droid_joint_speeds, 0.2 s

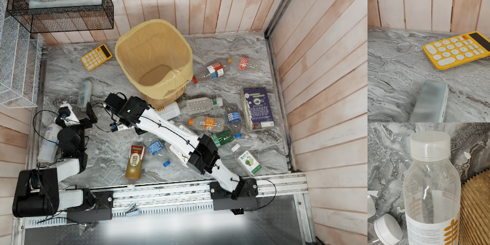R joints 54 127 130 -86 14 -52, 296 35 169, 25 -5 -97, 94 27 23, 68. L joints -1 88 15 61 -8 -4, 377 319 126, 98 11 -19, 12 -99 4, 94. Camera 21 -95 1075, 26 -2 -97, -8 -100 0

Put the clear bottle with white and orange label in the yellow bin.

[0.02, 0.20, 0.17, -0.02, 0.01, -0.11, 0.28, 0.00, 0.00, 0.00, 0.00, 0.00, 0.00, 0.00]
